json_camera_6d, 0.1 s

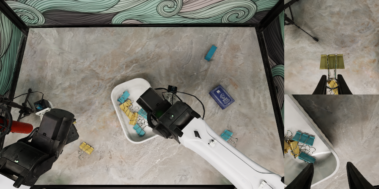R 77 89 655, 4 10 99, 97 23 -6, 52. L -260 109 616, -18 -16 97, 90 -42 10, 20. Camera 753, -1 -30 -95
{"right": {"position": [0.077, 0.089, 0.655], "rotation": [0.237, -0.967, 0.089, 0.971, 0.232, -0.059], "gripper": 0.052}, "left": {"position": [-0.260, 0.109, 0.616], "rotation": [-0.386, -0.895, -0.224, 0.904, -0.415, 0.102], "gripper": 0.020}}

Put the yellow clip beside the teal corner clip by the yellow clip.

{"right": {"position": [0.054, 0.078, 0.661], "rotation": [0.340, -0.939, 0.048, 0.937, 0.334, -0.101], "gripper": 0.052}, "left": {"position": [-0.275, 0.120, 0.633], "rotation": [-0.340, -0.915, -0.216, 0.925, -0.367, 0.097], "gripper": 0.000}}
